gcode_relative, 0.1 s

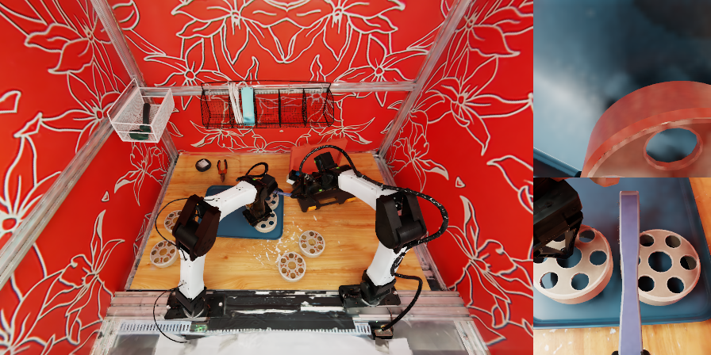R 359 -77 134, 12 74 -66, 99 -17 -1, 12. L 290 74 49, 1 0 -100, 52 -85 1, 41. Camera -143 45 865, 64 -2 -77, -5 -100 -2

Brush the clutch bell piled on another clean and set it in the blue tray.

T1 G91 G1 X-0.4 Y0.2 Z0.5 A0.0 B0.0 C0.0 S0.0
T2 G91 G1 X-0.2 Y-0.4 Z-3.1 A0.0 B0.0 C0.0 S20.5
